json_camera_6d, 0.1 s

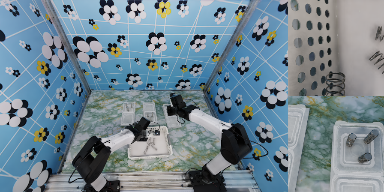R 197 98 887, -12 4 99, 99 -11 12, 25. L 8 261 852, 27 26 93, 1 96 -27, 15. Camera 878, 1 -66 -75
{"right": {"position": [0.197, 0.098, 0.887], "rotation": [-0.116, -0.993, 0.026, 0.987, -0.112, 0.119], "gripper": 0.025}, "left": {"position": [0.008, 0.261, 0.852], "rotation": [0.964, -0.085, -0.252, 0.014, 0.962, -0.274], "gripper": 0.015}}

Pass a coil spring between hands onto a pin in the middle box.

{"right": {"position": [0.180, 0.103, 0.878], "rotation": [-0.222, -0.975, -0.030, 0.947, -0.222, 0.233], "gripper": 0.026}, "left": {"position": [0.010, 0.235, 0.824], "rotation": [0.945, -0.106, -0.311, 0.043, 0.979, -0.200], "gripper": 0.000}}
